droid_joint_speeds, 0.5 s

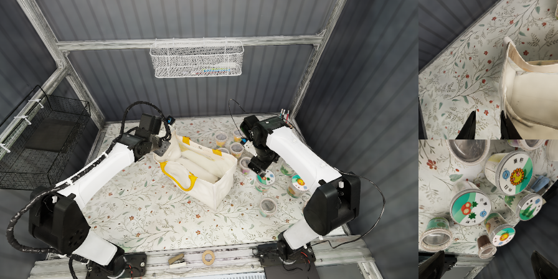R joints 18 90 83 -83 24 -19, 276 -276 195, 14 -37 -92, 60 -71 37, 90. L joints -26 92 77 -35 -13 18, 411 150 208, 68 -7 -73, -49 -79 -38, 28. Camera -115 -22 825, 64 -4 -76, -7 -100 -1

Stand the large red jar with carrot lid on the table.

[0.00, 0.00, 0.00, 0.00, 0.00, 0.00, 0.02, 0.01, -0.07, 0.09, 0.10, 0.06, -0.01, 0.69]
